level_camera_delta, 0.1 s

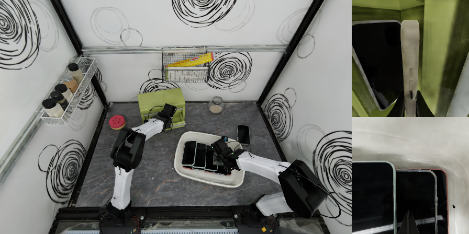R 248 847 406, 7 87 48, 99 -1 -14, 0. L -79 798 651, -14 68 72, -12 -73 67, 12. Camera 887, 0 77 64, 100 0 0

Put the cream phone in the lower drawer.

R500500500500500500500 L500500500500500500512
